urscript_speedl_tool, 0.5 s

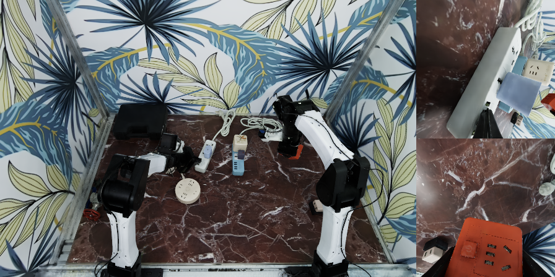R 331 731 537, 26 96 14, 34 -22 91, 66. L -24 849 551, 71 60 37, 53 -80 29, 0. Camera 890, 2 78 62, 100 -2 0

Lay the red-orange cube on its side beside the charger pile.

speedl(in_tool([-0.120, -0.037, 0.153, 0.23, -0.56, -0.77]), a=5) # right
rq_move(185) # right
speedl(in_tool([0.000, 0.000, 0.000, 0.00, 0.00, 0.00]), a=5) # left
rq_move(255) # left
